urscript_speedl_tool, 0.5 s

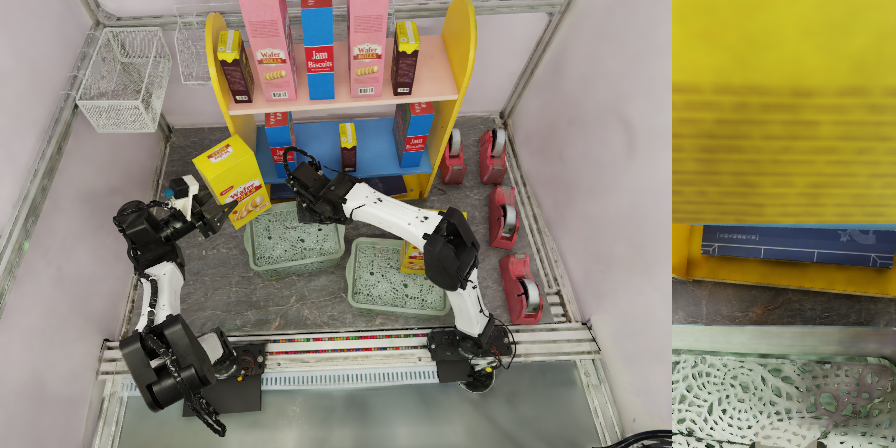R -77 855 487, -27 89 37, 96 21 19, 22. L -262 715 452, 77 2 64, 64 -1 -77, 57. Camera 992, -1 88 47, 100 2 0

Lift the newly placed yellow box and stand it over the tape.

speedl(in_tool([-0.005, 0.003, 0.011, 0.01, 0.00, 0.00]), a=5) # right
rq_move(208) # right
speedl(in_tool([0.000, 0.000, 0.000, 0.00, 0.00, 0.00]), a=5) # left
rq_move(119) # left
